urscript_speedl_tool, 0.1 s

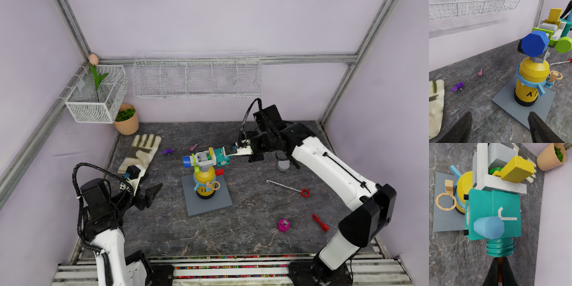R 80 606 458, -61 74 30, -20 -51 84, 7. L -212 649 360, 57 29 77, 80 2 -60, 62. Camera 878, 0 77 63, 100 0 0

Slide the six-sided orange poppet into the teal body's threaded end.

speedl(in_tool([-0.010, -0.001, -0.011, -0.03, -0.13, 0.00]), a=5) # right
rq_move(192) # right
speedl(in_tool([0.038, -0.061, -0.001, 0.27, -0.16, 0.30]), a=5) # left
rq_move(83) # left
